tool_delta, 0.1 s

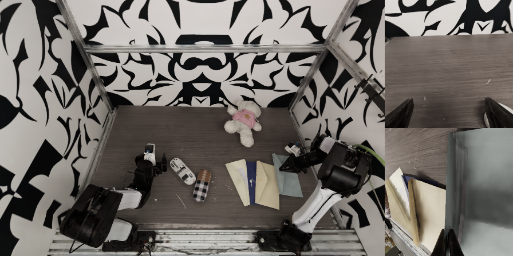R 446 856 426, -57 82 6, 81 57 -10, 1. L -173 801 468, 6 33 94, 100 2 -7, 88. Camera 904, 1 78 62, 100 -1 0

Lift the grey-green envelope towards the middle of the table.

R500470451507507507499 L522528471500503509500
